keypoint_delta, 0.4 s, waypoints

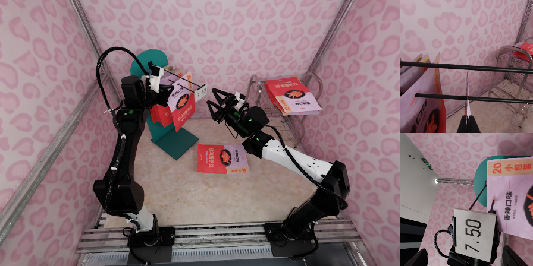R 48 395 529, -67 -33 66, -23 94 23, 69. L -121 404 607, 62 10 78, 79 -6 -61, 3. Camera 870, 0 75 66, 100 0 0

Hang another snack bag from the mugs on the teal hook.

R555536481481520500492516488 L476500517499502501506502496
